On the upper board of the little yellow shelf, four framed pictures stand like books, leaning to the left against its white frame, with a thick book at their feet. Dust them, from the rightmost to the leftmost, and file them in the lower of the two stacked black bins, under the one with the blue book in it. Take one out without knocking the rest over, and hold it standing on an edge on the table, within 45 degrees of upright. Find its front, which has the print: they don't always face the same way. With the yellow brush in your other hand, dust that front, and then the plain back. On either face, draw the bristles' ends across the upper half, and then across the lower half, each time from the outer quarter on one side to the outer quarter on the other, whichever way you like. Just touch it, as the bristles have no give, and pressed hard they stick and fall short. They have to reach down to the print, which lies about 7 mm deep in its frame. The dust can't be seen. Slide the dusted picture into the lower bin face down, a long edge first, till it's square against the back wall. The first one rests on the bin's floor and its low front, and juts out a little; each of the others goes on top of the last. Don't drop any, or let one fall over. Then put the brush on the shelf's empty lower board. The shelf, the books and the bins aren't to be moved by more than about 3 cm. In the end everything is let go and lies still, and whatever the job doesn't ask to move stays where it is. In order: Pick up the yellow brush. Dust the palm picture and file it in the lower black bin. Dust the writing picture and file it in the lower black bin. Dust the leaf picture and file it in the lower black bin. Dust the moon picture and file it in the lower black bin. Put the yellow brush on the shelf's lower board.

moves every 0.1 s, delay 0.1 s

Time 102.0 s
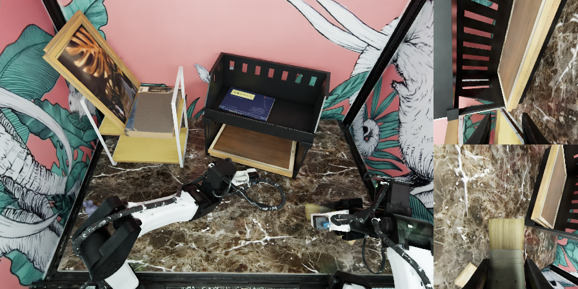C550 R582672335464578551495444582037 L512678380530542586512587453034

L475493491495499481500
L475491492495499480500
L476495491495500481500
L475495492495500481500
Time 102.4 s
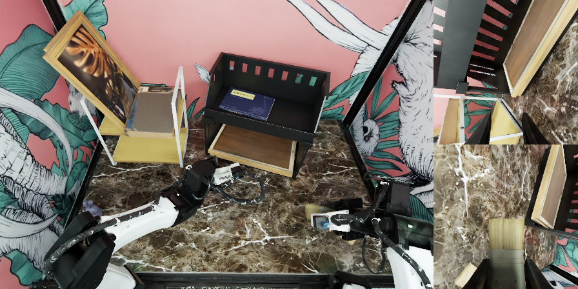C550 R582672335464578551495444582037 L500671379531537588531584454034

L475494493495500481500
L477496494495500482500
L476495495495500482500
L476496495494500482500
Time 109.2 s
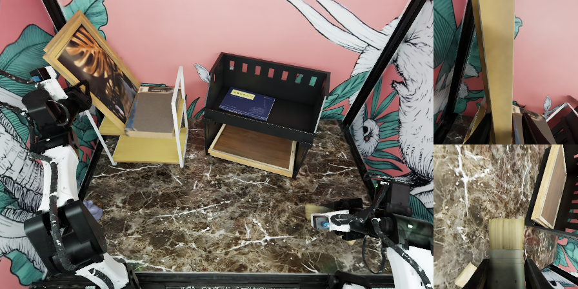C550 R582672335464578551495444583037 L400618411503500600591459497032

L498501507500499500471
L500501506500500500487
L500500506500500500487
L500500506500500500487
L503490504502500503490
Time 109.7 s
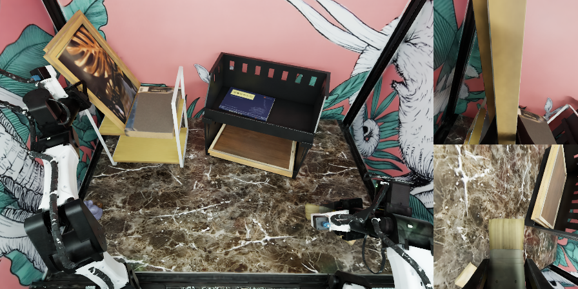C550 R582672335464578551495444583037 L399618411502500600591459498014

L505481501504500505490
L508467497507500509490
L510454494509500511490
L509442493510500512490
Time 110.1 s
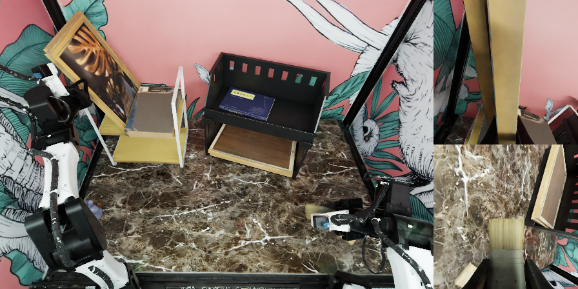C550 R582672335464578551495444583037 L400617412502501600592460498014

L508432491511499513490
L510429480513498508490
L512433469514498503490
L515444458512497495490
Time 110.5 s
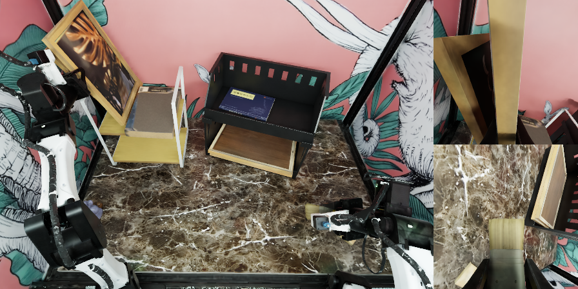C550 R582672335464578551495444583037 L402607412502500600594465498014

L518445448512497489490
L517447454513498492490
L518451452516498489490
L519458452517498485490
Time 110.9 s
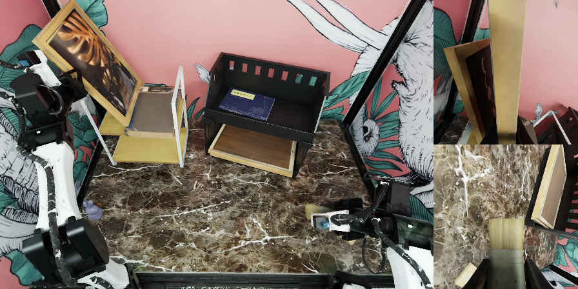C550 R582672335464578551495444583037 L405601403499499600590456501014

L520469449518499481490
L521466447522500479490
L521460444526501480490
L522453443530503481490
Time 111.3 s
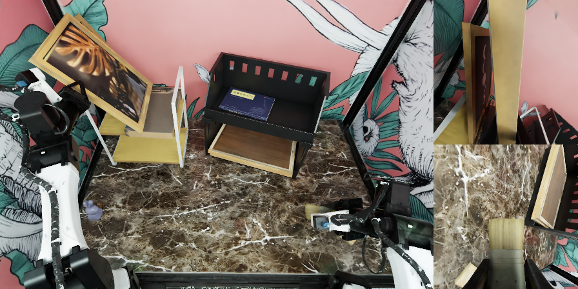C550 R582672335464578551495444583037 L410606391495499600577437503014

R498499502 L523451443530506483490
R496499503500498499490 L525452443529509485490
R492499506501497499490 L529458447523515488490
R489498509501496499490 L534465449517521491490
